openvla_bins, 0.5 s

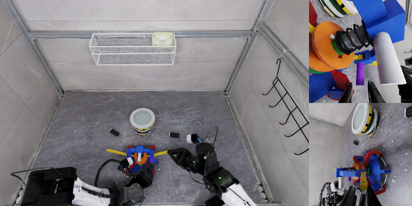R 75 223 769, -70 -12 70, 53 57 63, 20. L -20 288 789, 47 -47 75, 50 -56 -66, 22. Camera 885, 0 -65 -76

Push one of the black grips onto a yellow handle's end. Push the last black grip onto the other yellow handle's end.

144 130 113 127 128 128 56 120 136 114 127 127 128 63
